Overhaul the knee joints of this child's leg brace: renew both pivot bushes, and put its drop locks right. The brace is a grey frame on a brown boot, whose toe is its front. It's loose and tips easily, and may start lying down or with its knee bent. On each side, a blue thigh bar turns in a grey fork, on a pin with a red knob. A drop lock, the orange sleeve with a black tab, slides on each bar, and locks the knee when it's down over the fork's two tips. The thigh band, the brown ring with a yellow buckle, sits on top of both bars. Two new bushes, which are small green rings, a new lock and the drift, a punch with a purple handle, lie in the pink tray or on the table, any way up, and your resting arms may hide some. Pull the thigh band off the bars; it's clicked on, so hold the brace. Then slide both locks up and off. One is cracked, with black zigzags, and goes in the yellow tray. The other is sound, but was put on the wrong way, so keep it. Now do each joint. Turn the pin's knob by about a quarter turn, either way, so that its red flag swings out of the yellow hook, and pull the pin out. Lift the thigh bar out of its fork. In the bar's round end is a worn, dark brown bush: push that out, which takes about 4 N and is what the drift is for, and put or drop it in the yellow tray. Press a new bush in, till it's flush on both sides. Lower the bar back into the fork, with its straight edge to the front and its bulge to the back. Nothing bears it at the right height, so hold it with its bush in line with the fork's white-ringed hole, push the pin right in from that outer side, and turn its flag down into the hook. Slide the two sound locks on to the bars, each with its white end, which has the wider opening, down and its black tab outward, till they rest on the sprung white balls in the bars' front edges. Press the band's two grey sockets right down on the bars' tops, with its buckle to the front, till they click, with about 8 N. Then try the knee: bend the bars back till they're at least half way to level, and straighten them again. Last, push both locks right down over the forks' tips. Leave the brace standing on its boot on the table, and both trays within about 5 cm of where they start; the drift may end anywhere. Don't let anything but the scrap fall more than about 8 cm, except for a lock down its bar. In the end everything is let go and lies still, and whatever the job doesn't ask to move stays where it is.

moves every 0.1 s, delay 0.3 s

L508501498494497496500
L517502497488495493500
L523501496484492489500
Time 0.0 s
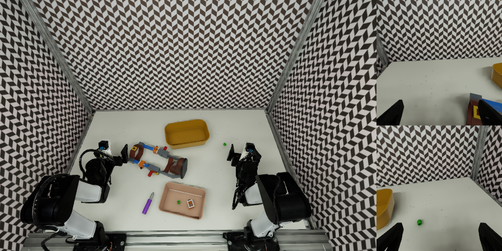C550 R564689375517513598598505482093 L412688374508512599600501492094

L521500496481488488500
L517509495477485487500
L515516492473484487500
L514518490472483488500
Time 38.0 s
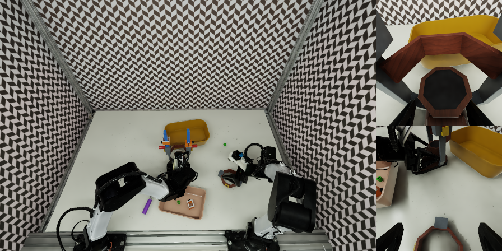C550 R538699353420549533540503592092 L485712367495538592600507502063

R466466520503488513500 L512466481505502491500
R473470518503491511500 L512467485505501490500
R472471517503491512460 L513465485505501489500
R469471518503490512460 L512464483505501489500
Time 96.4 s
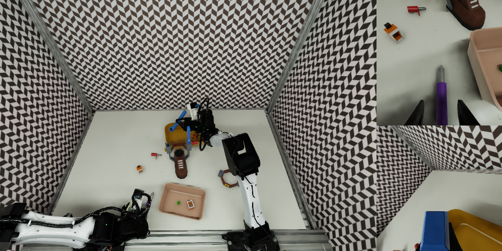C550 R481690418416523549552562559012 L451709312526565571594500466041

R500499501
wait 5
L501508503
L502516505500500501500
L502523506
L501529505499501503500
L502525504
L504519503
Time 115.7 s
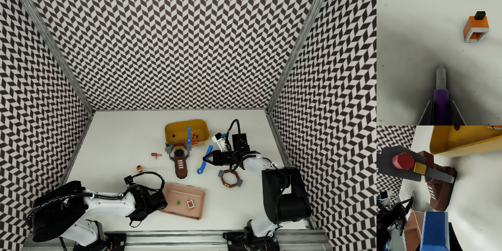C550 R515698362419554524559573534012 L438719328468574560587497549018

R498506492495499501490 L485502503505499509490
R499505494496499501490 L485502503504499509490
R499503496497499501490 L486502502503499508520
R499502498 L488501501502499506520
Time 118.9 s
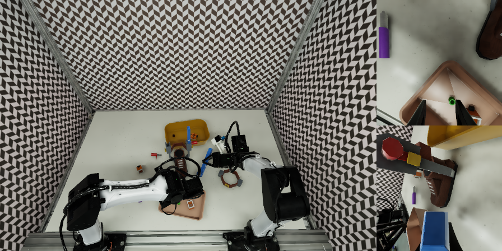C550 R515701360418555520558576530012 L477702322482592534586498551036

L517506486490501494500
L516507488490501494500
L517507490490501494500
L519507491490501493500
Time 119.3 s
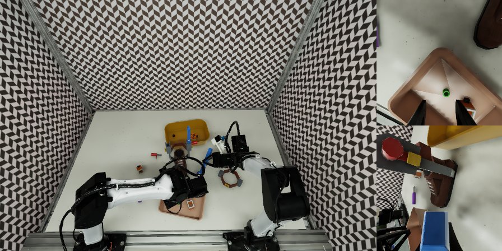C550 R515701360418555520558576530012 L482704320484595527586499551036

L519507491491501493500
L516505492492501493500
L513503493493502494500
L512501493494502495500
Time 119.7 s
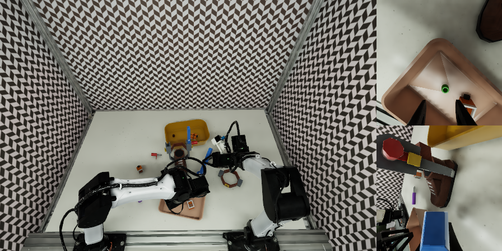C550 R515701360418554520558576530012 L484705319486596523586500552036

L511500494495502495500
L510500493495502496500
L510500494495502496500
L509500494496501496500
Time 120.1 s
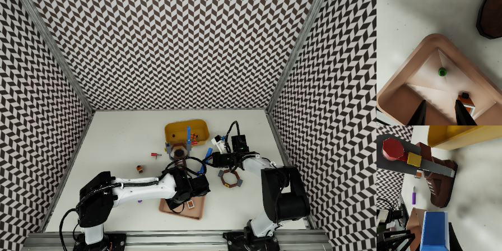C550 R515700360418554520558576530012 L485707318488597521586500552036

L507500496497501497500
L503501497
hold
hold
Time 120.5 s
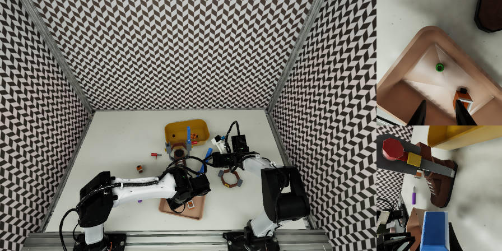C550 R515700360418554520558576530012 L487706318490598518586499551036

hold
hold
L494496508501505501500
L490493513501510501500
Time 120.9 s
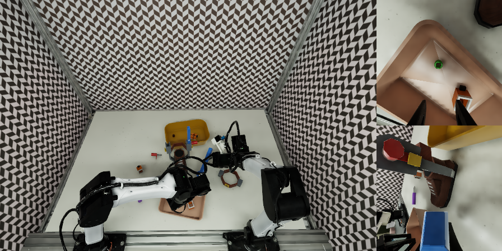C550 R515700360418554520558576530012 L488707317492598516586499550036

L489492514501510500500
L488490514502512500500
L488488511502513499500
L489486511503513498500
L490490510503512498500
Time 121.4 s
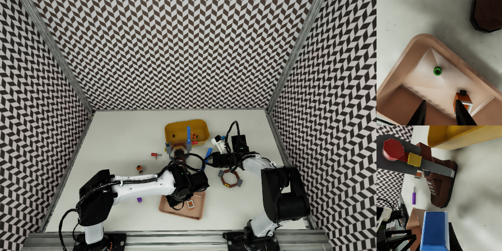C550 R515700360418554520558576530012 L486707320492598516590501545036

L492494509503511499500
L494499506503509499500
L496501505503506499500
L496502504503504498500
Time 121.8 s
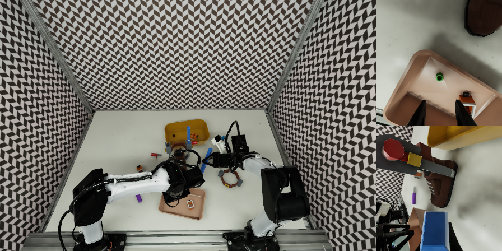C550 R515700360418554520558576530012 L484705322494598516594500534036

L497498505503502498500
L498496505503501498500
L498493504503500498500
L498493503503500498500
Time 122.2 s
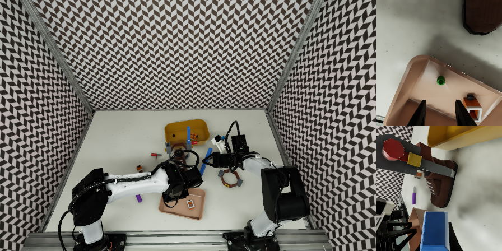C550 R515700360418554520558576530012 L483708322494598516596501528036

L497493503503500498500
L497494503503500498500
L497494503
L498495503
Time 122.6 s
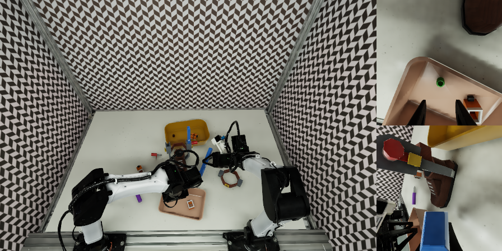C550 R515700360418554520558576530012 L483708323495598517596500527036

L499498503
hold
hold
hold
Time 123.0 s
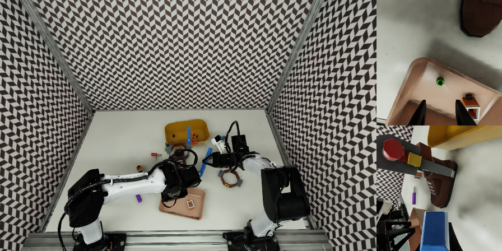C550 R515700360418554520558576530012 L483706323497598519596498527036

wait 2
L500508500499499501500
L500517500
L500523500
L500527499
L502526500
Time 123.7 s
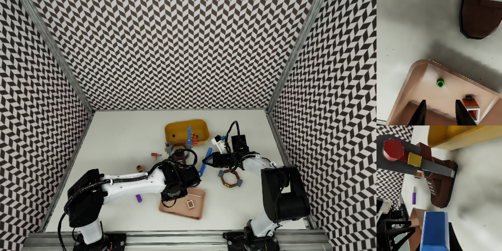C550 R515700360418554520558576530012 L482707324497598520596498527036

L502524501
L502521501
L502519501
L501519500
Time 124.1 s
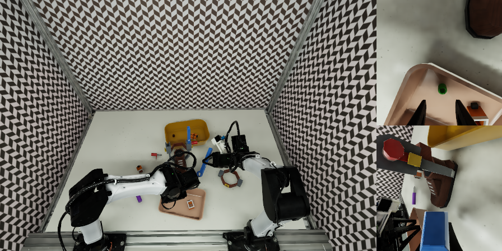C550 R515700360418554520558576530012 L482712324497598520596498527036

L501519500
L500516500
L500513499
L500511499
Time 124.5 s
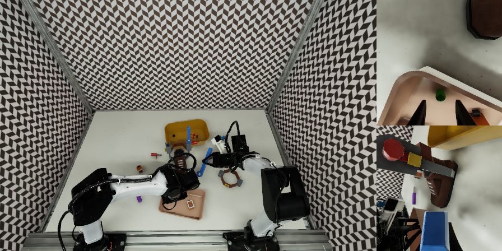C550 R515700360418554520558576530012 L482715324498598520596497527036

L499510498498500503500
L498510498498500503500
L498510498498500503500
L499508498498500502464
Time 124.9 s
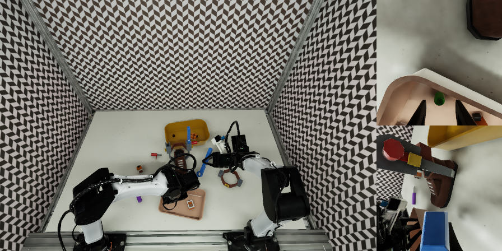C550 R515700360418554520558576530012 L483716324498598520596496528036

L500504499499500501464
L501501499499500500486
L501501499499500500487
L501501499499500500487
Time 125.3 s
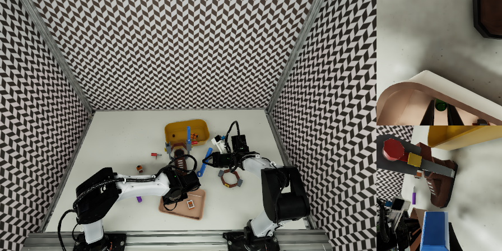C550 R515700360418554520558576530012 L482719324496598519596499528014

L501501499499500500487
L501500500
hold
L500489499
L500477499
L500463499
L500453499
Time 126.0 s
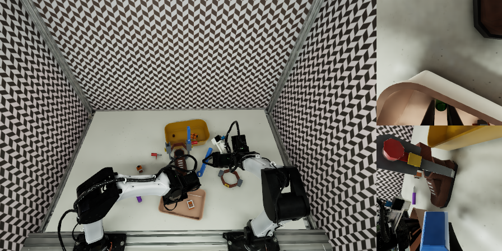C550 R515700360418554520558576530012 L482719324495598519596499528014

L500451500502499497490
L499453500503499494490
L504460503506497490490
L510466508508496485490
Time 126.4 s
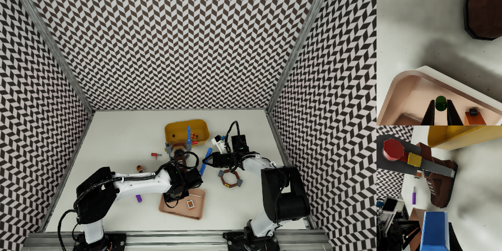C550 R515700360418554520558576530012 L483712325494598518596500528014

L521471516511494480490
L530473523514493476490
L534478528515491474490
L538480532516491472490
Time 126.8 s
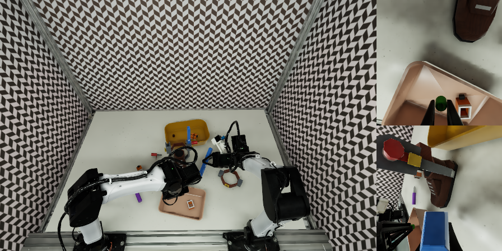C550 R515700360418554520558576530012 L485704326501598521596492529014

L538481534516491472490
L538480534516491472490
L530479527513493477490
L527481524513493479490
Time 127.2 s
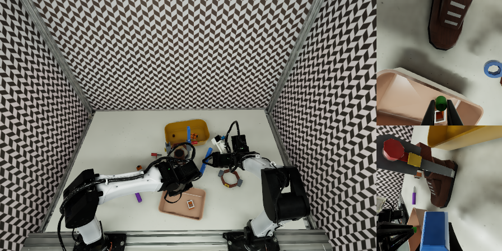C550 R515700360418554520558576530012 L493703332517594531590472533014

L524484522512494480490
L519486518510494483490
L518488517509495485490
L517489516508495486490
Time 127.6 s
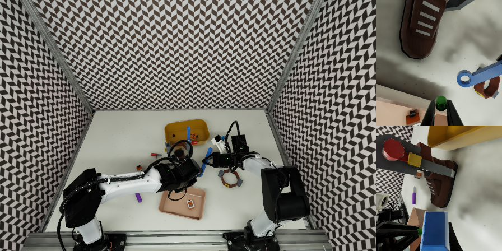C550 R515700360418554520558576530012 L500702338531586540582454534014

L516492515508496487490
L511493512506496490490
L510493511506497492490
L511492511505497493490
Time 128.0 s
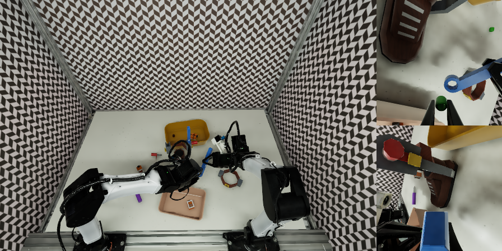C550 R515700360418554520558576530012 L503702341538580545576445533014

L511494510505497493490
L510495510505497494490
L510492510505497494490
L508489509505497494490
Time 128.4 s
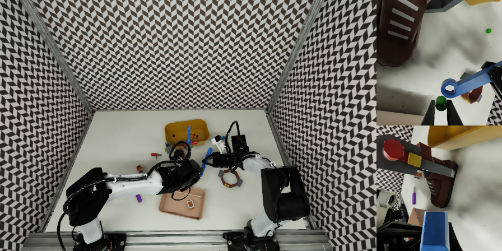C550 R515700360418554520558576530012 L505704342540579547574442533014

L507487508505497494490
L507485508505497493490
L507485508504498493490
L507486507504498494490
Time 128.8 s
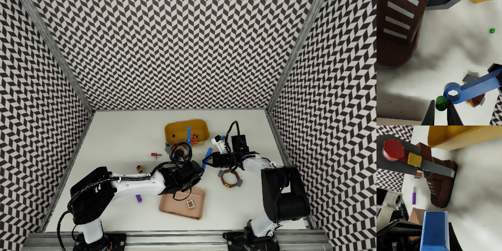C550 R515700360418554520558576530012 L506706343540579547575442534014

L505488506504498495490
L503490504503499496490
L502492502502499497490
L501494501
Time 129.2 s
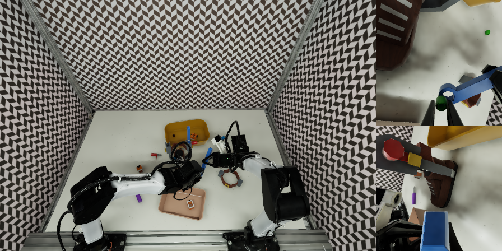C550 R515700360418554520558576530012 L507705344541577549572440533014

L499495499
L499496499
L499496499
L500496499
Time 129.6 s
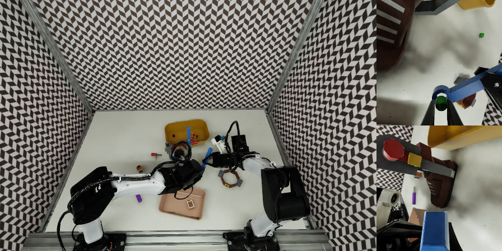C550 R515700360418554520558576530012 L508704345543575551571437533014

L500497499
hold
hold
hold
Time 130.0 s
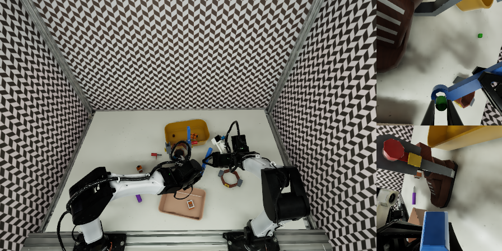C550 R515700360418554520558576530012 L508703345543574551570437533014

hold
R499499500 L499502499
R499498499500499501490 L499502498
R499498499 L499502498
R499498499
R499499499
R499498499
R499499499
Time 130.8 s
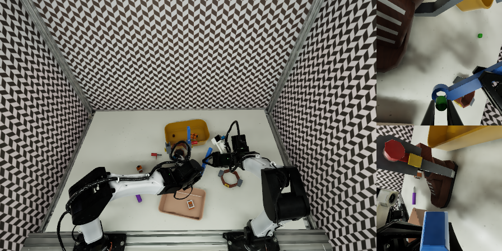C550 R515700360418554520558576530012 L507703345543574551570437533014

R499499498
R499500498
R499500498
R499500498
R499500498
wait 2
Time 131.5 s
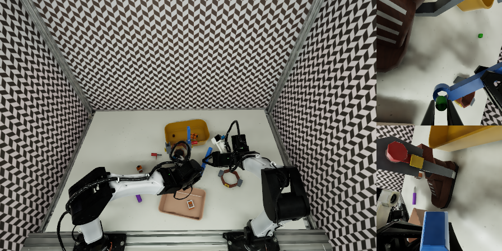C550 R515700360418554520557576531012 L507703345543574551570437533014

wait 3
L501500500499501500490
hold
hold
L502499499
L502499499
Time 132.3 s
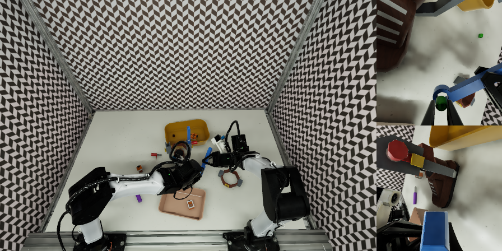C550 R514700360418554519557576530012 L507703345543575551570437533014

L503499500
L502499500
L502499500
L502499501
L501499501
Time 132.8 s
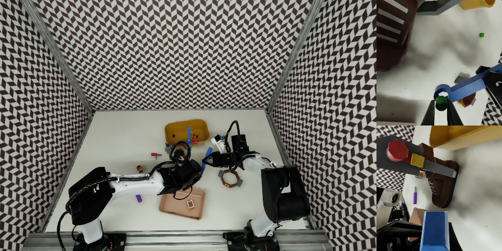C550 R514700360418554519557576530012 L507703344543575550570437533014

L501498501
L501498501
L501499501
L501499502
L501499502
L501499501
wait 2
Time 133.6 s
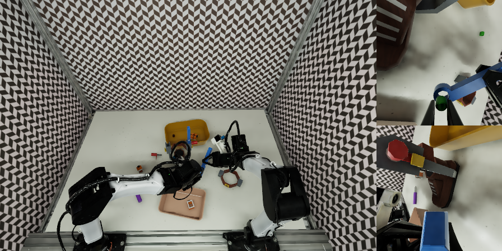C550 R514700360418554519557576531012 L508703344544575550571437533014

hold
hold
R500500499
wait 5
R500500499500500501490
hold
hold
R500498501
R500497502
R500497502
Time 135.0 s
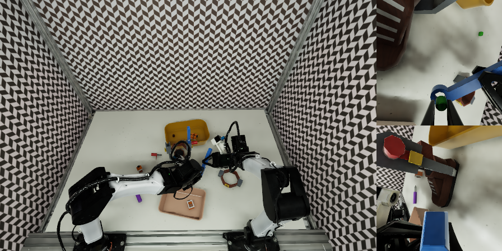C550 R514700359418554519557577530012 L508703344544575550570437533014

R500497502
R500498502
R500498502
R500498502
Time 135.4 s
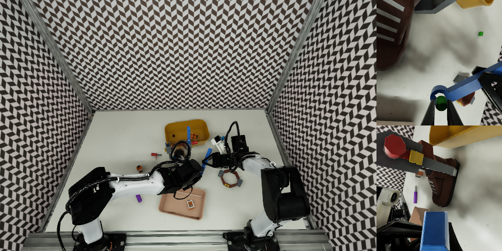C550 R514700359418553518557577530012 L508703344544575550570437533014

hold
hold
R499498500
R499497500500499501490
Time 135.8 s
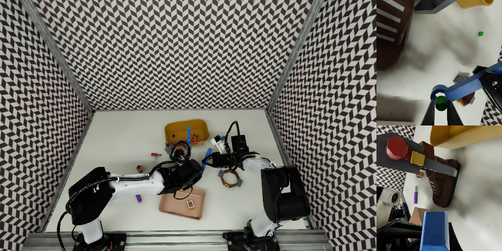C550 R514700359417553519556577530012 L508703344544575550570437533014

R499496500
R498496499501499502490
R498496499501499502490
R498495499501499502490
R497494498500498503490
R496494498500498504490 L500501500
R496492497500497505490 L500502499
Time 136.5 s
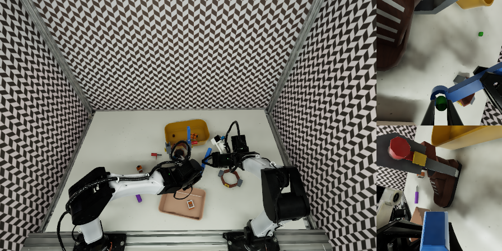C550 R514699359417552518555577531012 L508703345544575550570437533014

R495491496500497505490 L500503498
R495491496499497505490 L501503498499501501490
R495492496499497505490 L501504498
R496493496499498504490 L501503498
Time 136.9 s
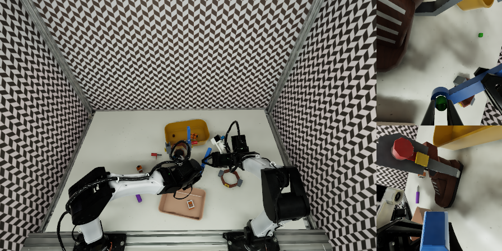C550 R513699359416551518554578531012 L507703345543575551570437533014

R496493496499498504490 L501503498
R496493496499498504490 L501503498
R496493496499498504490 L501503498
R496493496499498504490 L501503498
R496493496499498504490 L500503499
R496493496499498504490 L500503499
R496493496499498504490 L500503499
R496493496500498504490 L501503498
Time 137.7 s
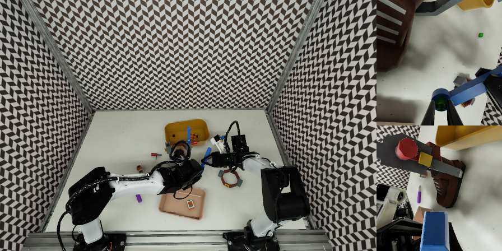C550 R513698359415550518553579532012 L507703345543575551571437533014

R496493496500498504490 L501503498
R497494497500498503490 L500503499
R497494497499498503490 L500503500
R497495497499498503490 L500503499
R498498498500499501490 L501502499
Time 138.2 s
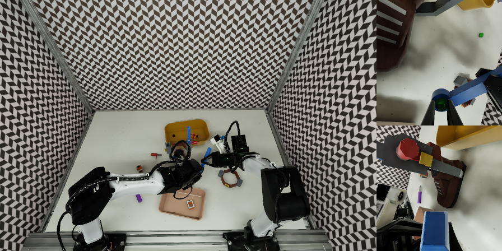C550 R513698359415550518553579532012 L507703345543575550571437533014

R500501499500500499490 L501502499
hold
L501502499500500500514
L501502499500500500510
L500502499500500500508
R500502500 L498506498
